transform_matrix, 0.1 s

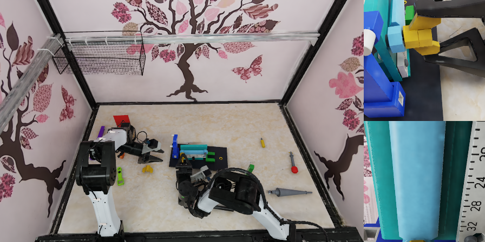R 320 48 81, 100 1 1, 1 -3 -100, 60. L 342 153 85, -4 -87 -48, -98 12 -13, 35. Camera -126 64 894, 64 -1 -77, -3 -100 0
right matrix: 0.009 0.010 1.000 0.320 -1.000 -0.029 0.009 0.048 0.029 -1.000 0.009 0.081; gripper: 0.060
left matrix: -0.168 -0.985 -0.043 0.342 -0.471 0.118 -0.874 0.153 0.866 -0.126 -0.483 0.085; gripper: 0.035

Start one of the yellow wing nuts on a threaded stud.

right matrix: 0.020 0.007 1.000 0.307 -0.999 -0.031 0.020 0.051 0.031 -0.999 0.006 0.086
left matrix: -0.136 -0.990 -0.031 0.340 -0.681 0.116 -0.723 0.195 0.720 -0.077 -0.690 0.079; gripper: 0.062
